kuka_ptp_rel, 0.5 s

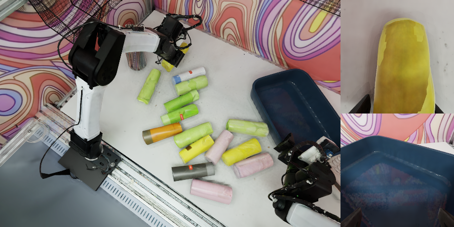R joints 4 97 21 57 6 6, 400 -293 91, 95 -3 -32, -5 -100 -7, 92. L joints -3 125 85 -20 -4 3, 518 292 23, 50 4 -86, -5 -100 -8, 59. Camera 42 -5 699, 32 22 -92, 55 -84 -1

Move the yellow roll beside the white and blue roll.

R: PTP_REL {A1 -3.20, A2 -25.78, A3 -1.37, A4 -28.60, A5 7.40, A6 3.64}
R: GRIP(41.9)
L: PTP_REL {A1 -0.76, A2 -12.18, A3 0.66, A4 -12.07, A5 -0.96, A6 -1.36}
L: GRIP(60.6)
